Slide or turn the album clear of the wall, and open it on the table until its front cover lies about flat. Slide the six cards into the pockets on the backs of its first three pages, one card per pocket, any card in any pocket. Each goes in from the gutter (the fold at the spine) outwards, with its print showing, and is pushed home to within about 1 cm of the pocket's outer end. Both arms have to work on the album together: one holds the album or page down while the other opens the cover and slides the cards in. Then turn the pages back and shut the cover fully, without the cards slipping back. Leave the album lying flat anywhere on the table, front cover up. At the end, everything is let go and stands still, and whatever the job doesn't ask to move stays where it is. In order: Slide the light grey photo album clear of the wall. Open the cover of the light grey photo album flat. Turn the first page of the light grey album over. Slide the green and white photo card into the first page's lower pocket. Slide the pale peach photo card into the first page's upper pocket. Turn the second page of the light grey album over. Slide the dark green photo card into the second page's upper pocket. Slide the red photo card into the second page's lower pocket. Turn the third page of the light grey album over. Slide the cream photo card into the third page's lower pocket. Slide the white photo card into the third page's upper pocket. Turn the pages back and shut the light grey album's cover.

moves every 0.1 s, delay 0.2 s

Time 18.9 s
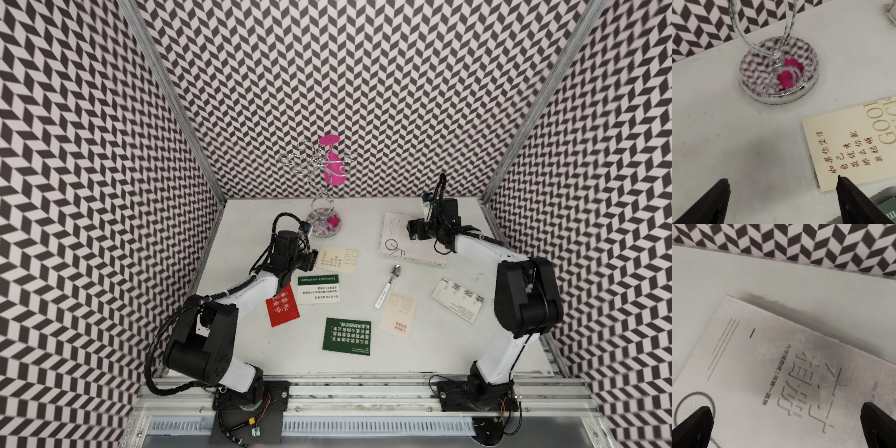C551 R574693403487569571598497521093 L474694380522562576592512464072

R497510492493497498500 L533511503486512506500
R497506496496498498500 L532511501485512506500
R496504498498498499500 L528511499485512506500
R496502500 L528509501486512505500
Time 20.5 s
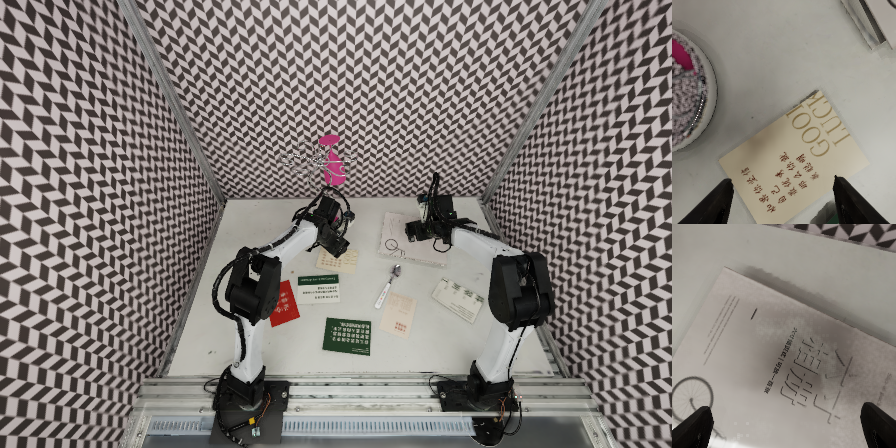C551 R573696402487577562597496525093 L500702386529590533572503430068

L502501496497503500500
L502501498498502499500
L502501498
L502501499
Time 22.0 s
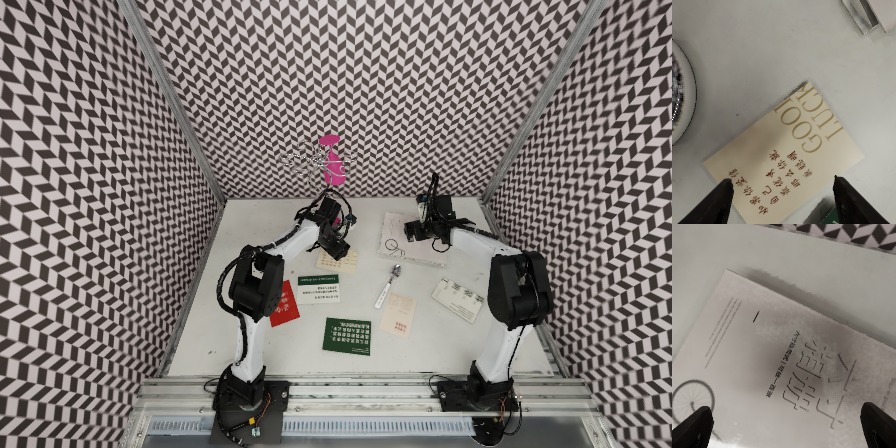C551 R572698402487577563597496525093 L500707384529592527569499427068

R499534498 L502527504
R501527499 L502523504503500499500
R503520500 L501519503
R503517500 L500517502
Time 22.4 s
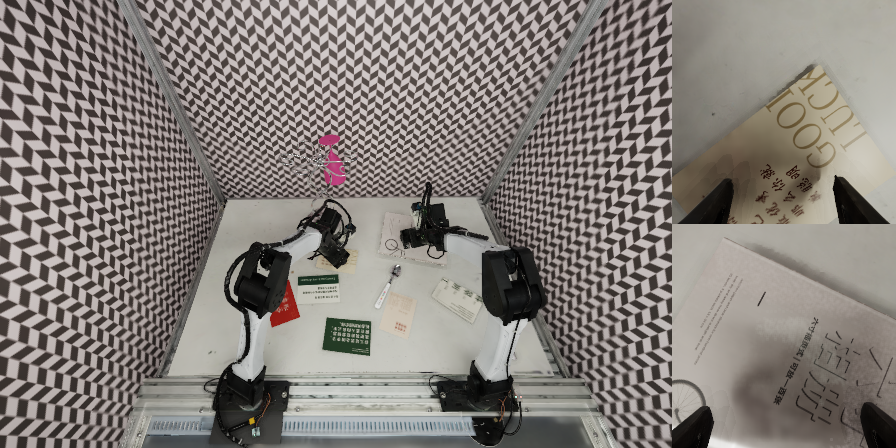C551 R570707402486578561596496527093 L500717384528592525569499427068

R503519499 L500513501
R504522497 L499511499
R504518497 L492511498500498501500
R504514496 L485511498499496501500
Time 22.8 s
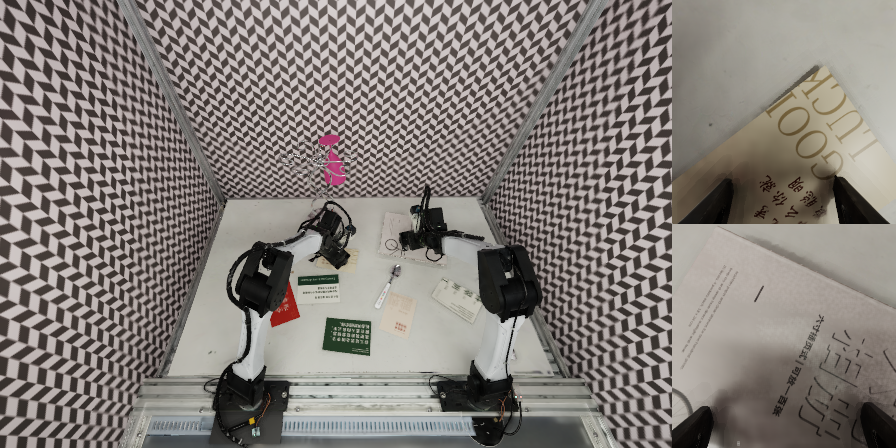C551 R570711403486576563596496526093 L501719385530591528569500427068

R501515495497502499500 L474511498499491501500
R499516494496503499500 L463511498498487502500
R493516496496504499500 L452511499497483503500
R489516497496505499500 L446512498496480503500
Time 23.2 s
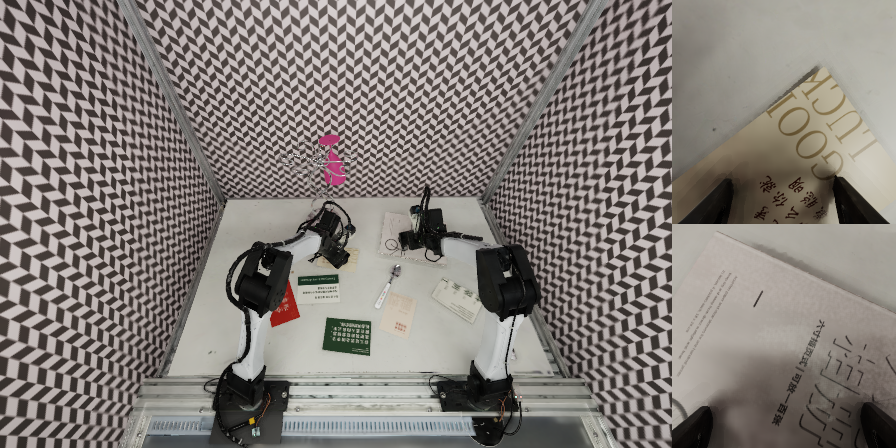C551 R569711404486575565596496526093 L500719386532590530569500428068

R485516498496506499500 L444512496495479504500
R485516498495507499500 L445512494494478504500
R486517499495508499500 L447512493494478504500
R487517499494508499500 L447512492494477504500
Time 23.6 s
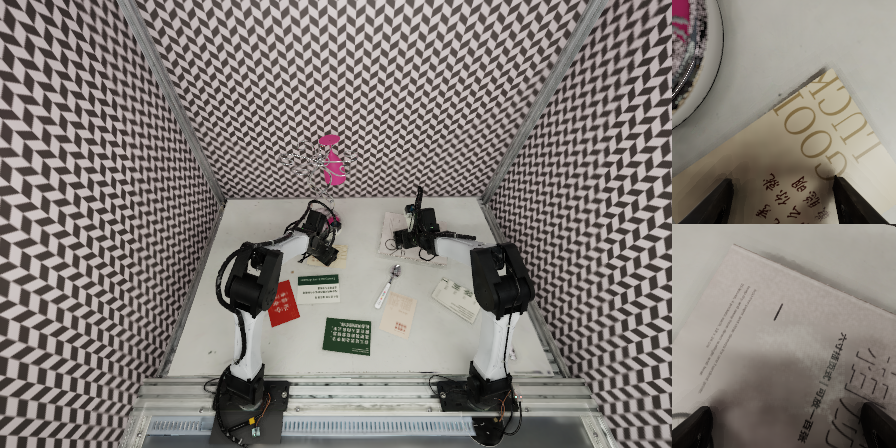C551 R564711406486574566597496524093 L489719389529589535578499438067

R488517498494509498500 L446512491494477504500
R488517498493509498500 L446512491494476504500
R491517497493509498500 L446512491494475504500
R495518496494509498500 L446512491494475504500
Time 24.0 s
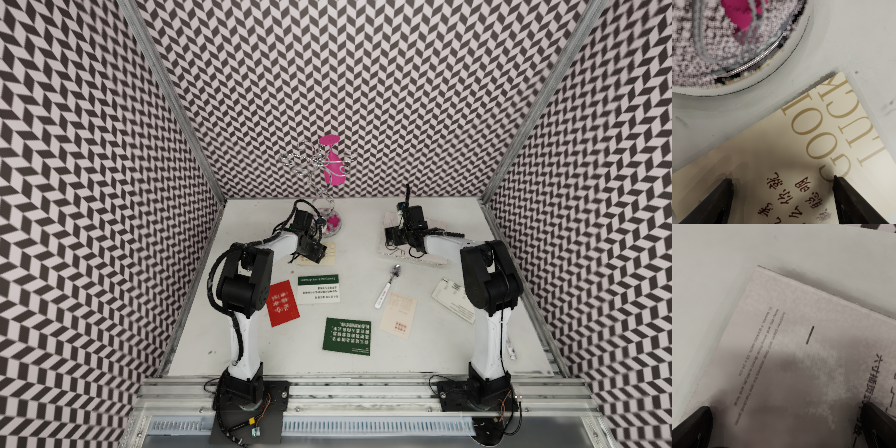C551 R557711409489573567598497520093 L477719392524589539588498452067

R502518493494507498500 L447512490493475504500
R506518491494506498500 L447512490493474504500
R507518491494504498500 L447512489493474503500
R507518490493503498500 L448512488493474503500
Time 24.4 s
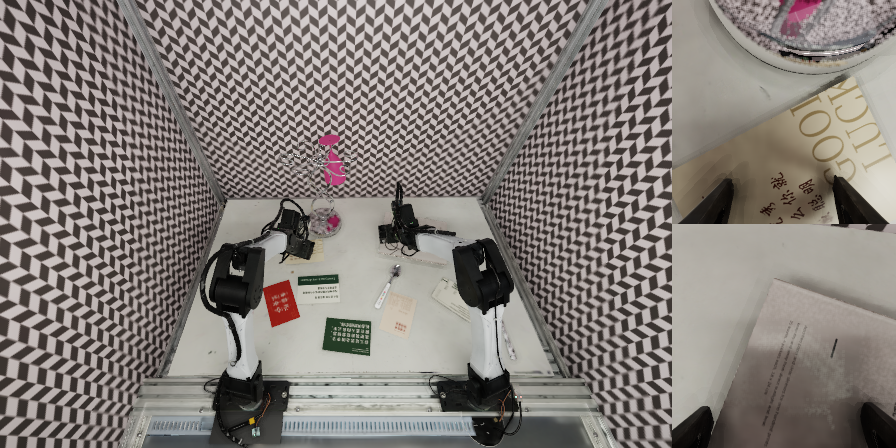C551 R553711410492573568599497515093 L465719394516589543595498469067

R507518490493503497500 L454512487493477503500
R507518490494503497500 L460512486493480503500
R507518490494503497500 L472510484493485503500
R507517490494502498500 L480509484493489503500
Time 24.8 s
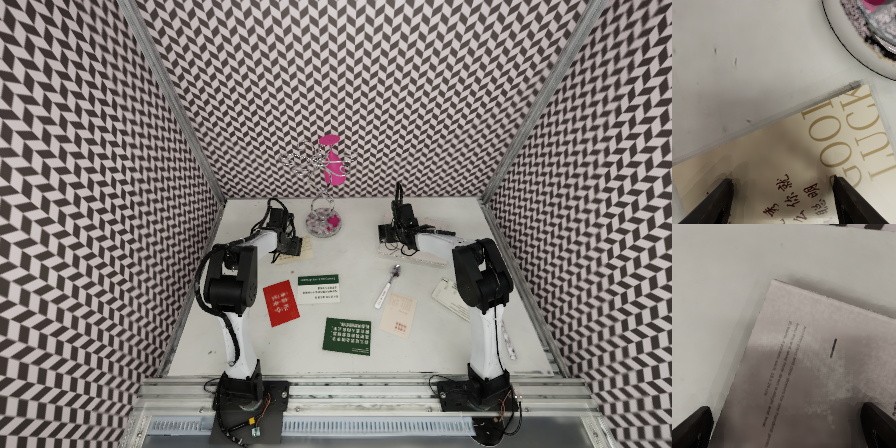C551 R553711410493574567599497514093 L454719396508589545599497488067

R507517491494501498500 L484505483493491503500
R506516491494501498500 L485501483493493503500
R505515491495501498500 L486493484494493503500
R504515491495500498500 L487486484494494502500
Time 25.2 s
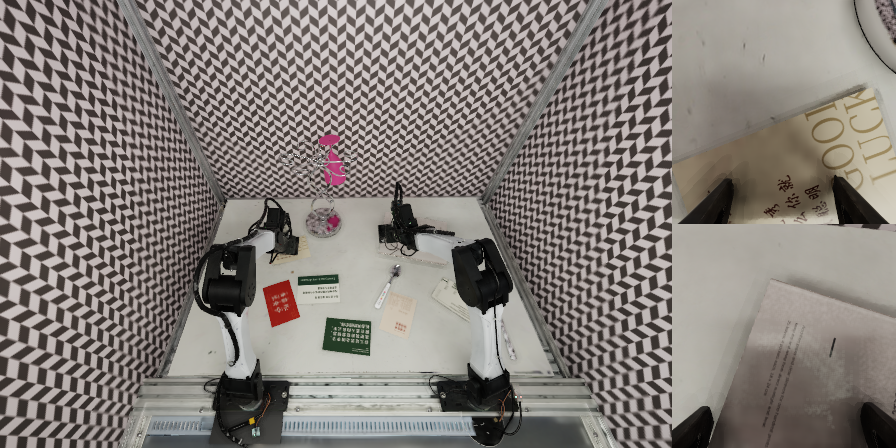C551 R553711410494573568599497513093 L451719396505589544600498493067

R504515492495500498500 L488474486495494502500
R504515491495500498500 L489462490497494502500
R504515491495500498500 L491451486499492502500
R503515491495500498500 L493446479500489501500
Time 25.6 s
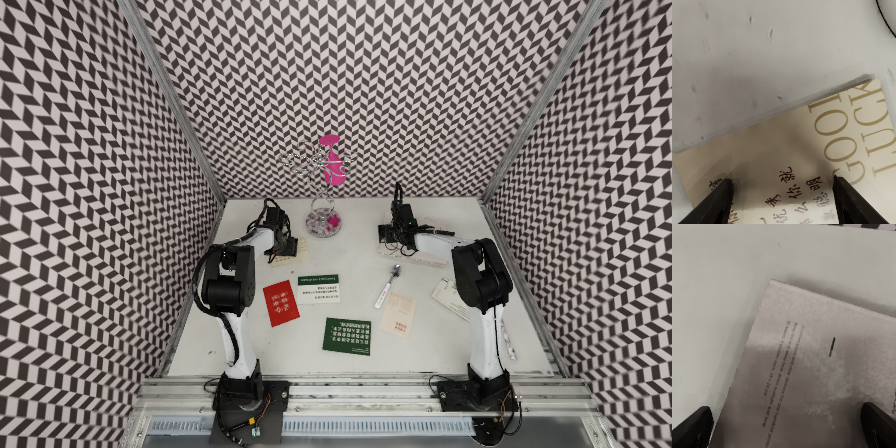C551 R553711410494573568599497512093 L450718393504593538600498495067

R504515491495500498500 L494449469498487501500
R504515492495500498500 L496461461497487501500
R504515491495500498500 L497473454496487501500
R503515491495500498500 L499482448495488502500
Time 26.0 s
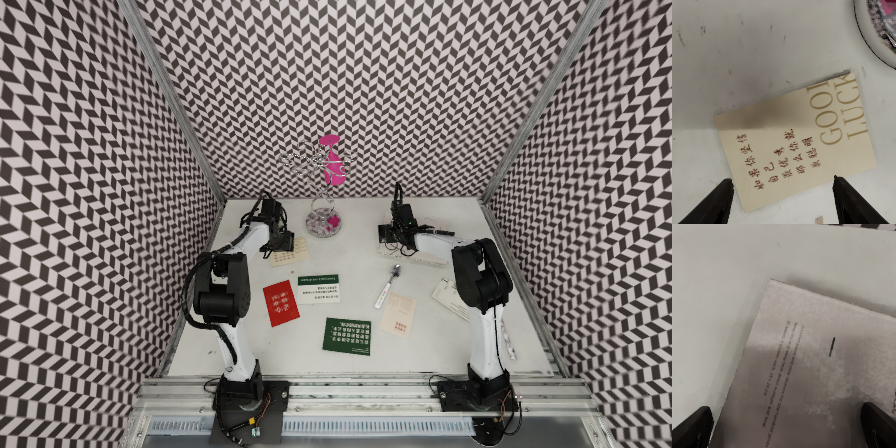C551 R553711410494573568599497512093 L449705388502593537600497502067

R503515491495500498500 L497490457496490502500
R504515492495500498500 L496495459496490502500
R504515492495500498500 L496498457497490502500
R504515492495499498500 L498500449497489502500
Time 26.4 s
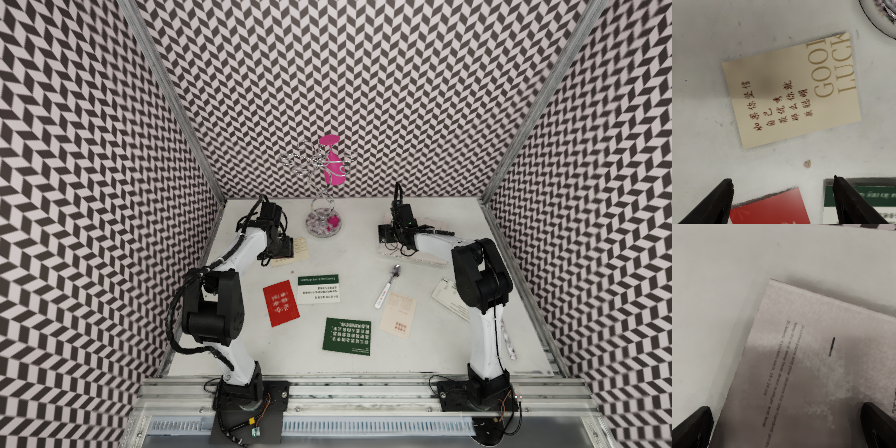C551 R553711410494573568599497512093 L450700376500594533599497510067

R503515491495499498500 L498497460499491502500
R503515491495499498500 L497500463499491502500
R503515492495499498500 L496506463499490502500
R504515492495499498500 L496512457497489502500
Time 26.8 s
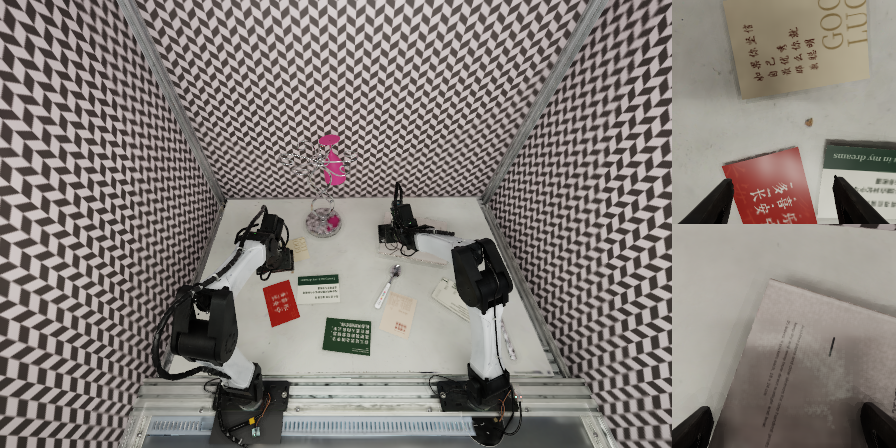C551 R553711410494573568599497512093 L451700363498596529599497515067

R503515491495499498500 L496508465499490502500
R503515491495499498500 L495509475500490502500
R503515492495499498500 L495512481500491503500
R503515491495499498500 L495515484500492503500
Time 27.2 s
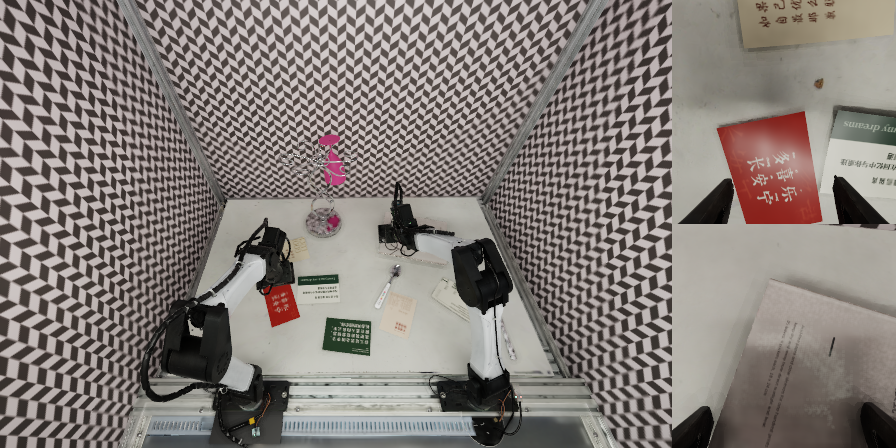C551 R553711410494573568599497512093 L452704352497597525598497521067

R503515491495499498500 L495513488501492503500
R503515492495499498500 L494509492503493502500
R503515491495499498500 L495506494503493502500
R503515492495499498500 L495505494503494502500
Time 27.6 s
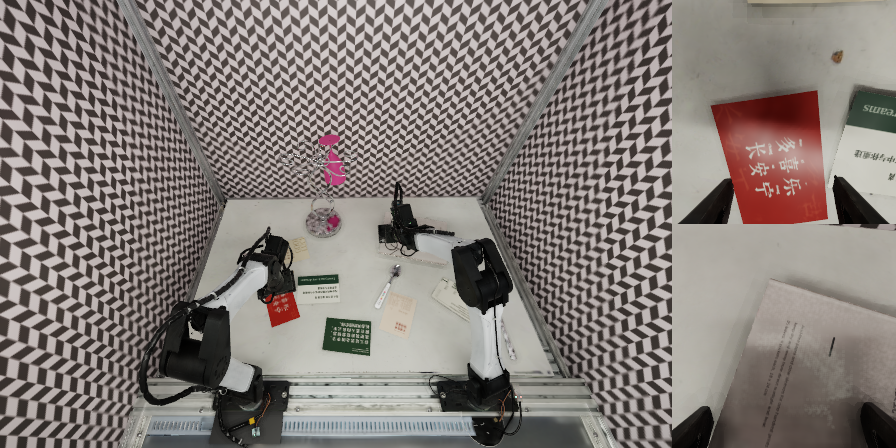C551 R553711410494573568599497512093 L452709347496598521597499526067

R503515492495499498500 L495504495503494503500
R503515491495499498500 L495505494503495503500
R503515491495499498500 L495505493503495503500
R503515491495499498500 L494503495503495503500
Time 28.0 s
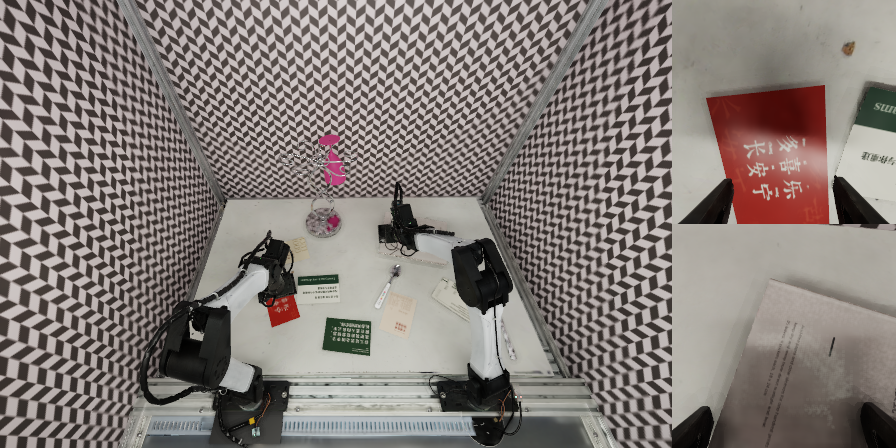C551 R553711410494573568599497512093 L452711346496598520596498529067

R503515491495499498500 L494500497503496503500
R503515491495499498500 L494498499503496503500
R503515491495499498500 L494498498503497503500
R503515491495499498500 L494498498503497503500
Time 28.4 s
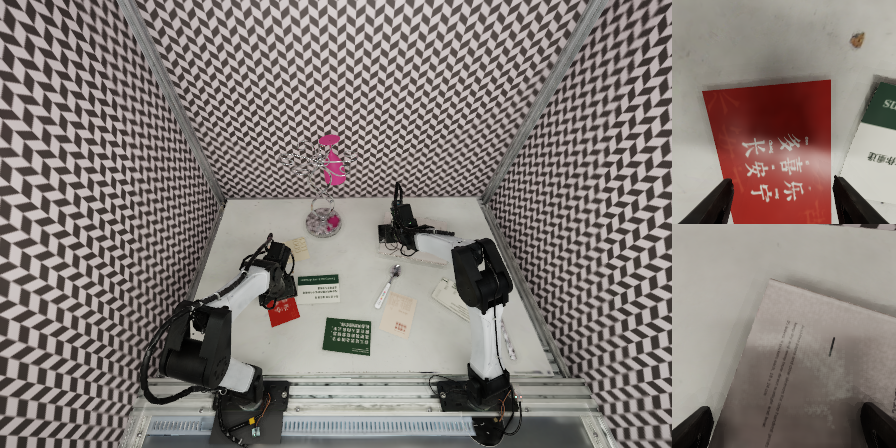C551 R553711410494573568599497512093 L452713345495598520595499530067

R503515491495499498500 L494498498503497503500
R503515491495499498500 L495498498502498502500
R503515491495499498500 L497499499
R503515491495499498500 L498500499
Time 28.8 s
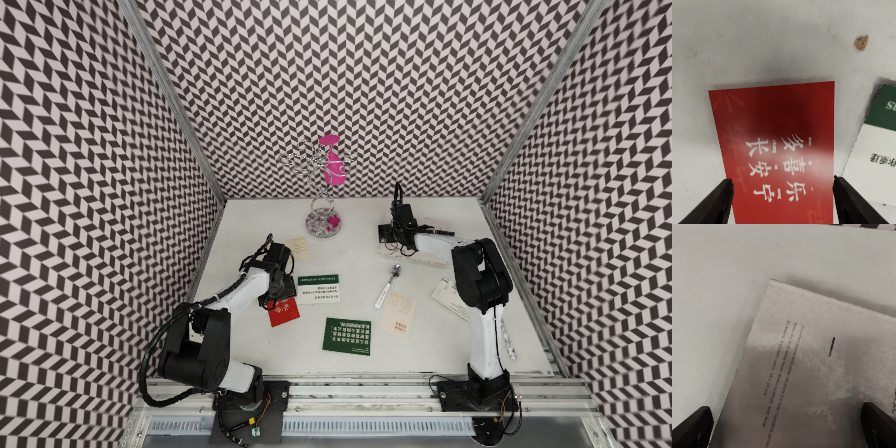C551 R553711410494573568599497512093 L451713344493597521595499532067

R503515492495499498500
R504515492495499498500
R503515492495499498500
R503515491495499498500
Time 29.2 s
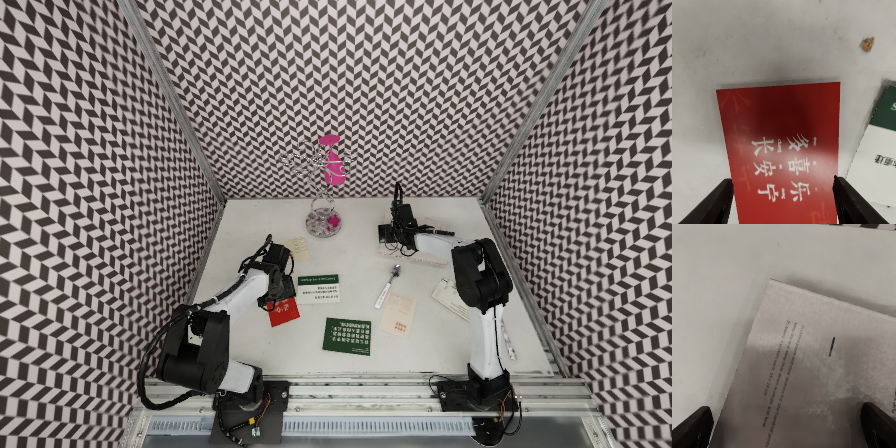C551 R553711410494573568599497512093 L451713344492597522595500533067

R503500491495499498500 L500507500
R503485491495499498500 L501514499
R504471492495499498500 L501520498
R503464492499494493500 L501522499
R502456494505488488500 L501523502
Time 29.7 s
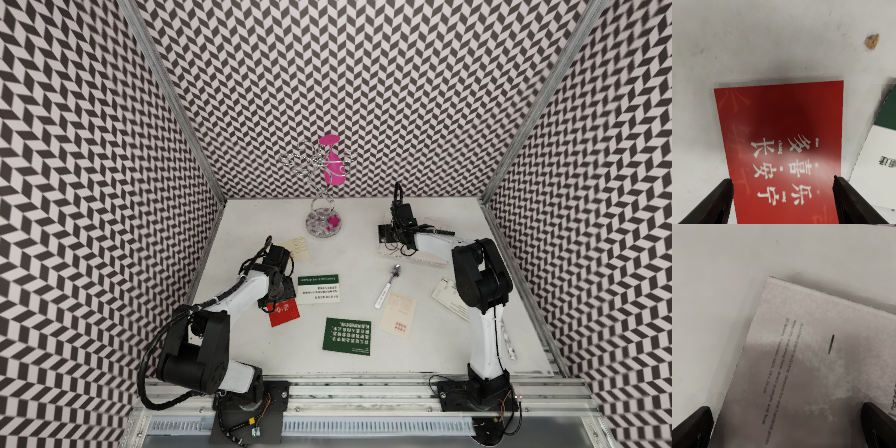C551 R553711409495575566599497511093 L451714343492597522595500533067

R501449495511482485500 L502519503
R501444497515480484500 L502514503
R499440499519478484500 L502509503
R496435502523477484500 L501508501
